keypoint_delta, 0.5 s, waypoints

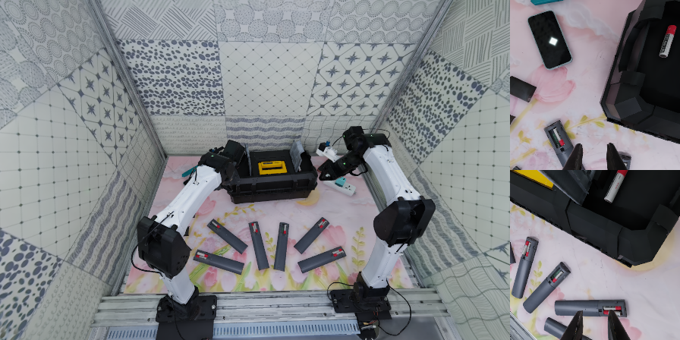R 288 644 520, -44 88 15, 78 30 54, 18. L -113 645 495, -16 86 47, 91 -5 41, 18. Camera 877, 1 76 65, 100 -2 0

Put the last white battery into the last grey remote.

R454536574491479564507493533 L507530616568492496554501521
